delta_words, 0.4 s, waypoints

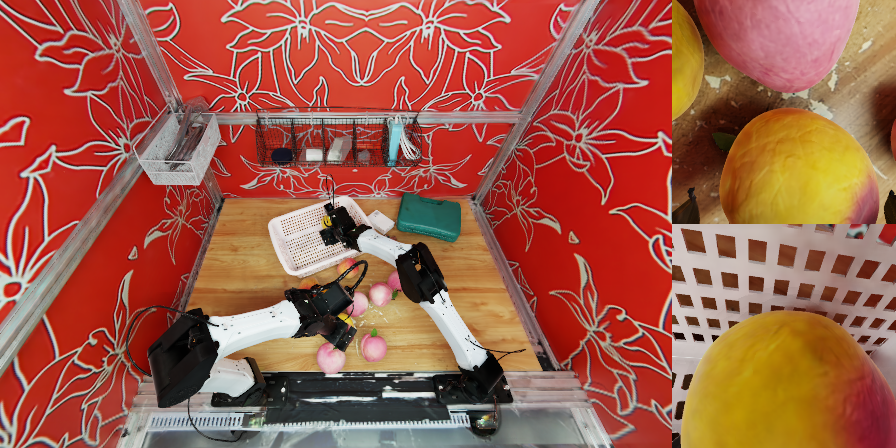R -5 843 687, -26 66 70, 88 -14 46, 88. L 3 813 283, 30 93 19, 77 -13 -62, 98. Camera 869, 0 76 65, 100 0 0

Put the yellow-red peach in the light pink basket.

R right 46 up 137 near 77 tipaway 5 ccw 5 tipleft 6 open 1 L right 15 down 19 away 9 tipaway 1 ccw 1 tipright 2 open 1
